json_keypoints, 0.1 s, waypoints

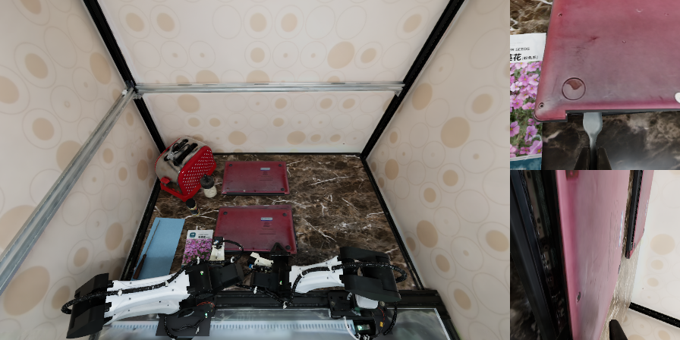R 184 -26 57, 88 -3 -47, 47 -1 88, 27. L 141 193 57, 64 -3 -77, -5 -100 0, 5. Camera -105 66 907, 63 0 -77, 0 -100 0
{"right": {"points": [78.0, -22.1, 113.0, 173.1, -25.5, 36.1, 195.2, -25.9, 77.9]}, "left": {"points": [64.8, 196.8, 149.2, 140.8, 180.6, 56.8, 142.0, 206.1, 56.9]}}

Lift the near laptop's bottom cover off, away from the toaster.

{"right": {"points": [78.0, -22.4, 108.0, 175.8, -25.6, 36.3, 192.6, -26.0, 68.2]}, "left": {"points": [64.8, 197.9, 149.0, 140.6, 183.9, 56.6, 141.8, 203.9, 56.7]}}
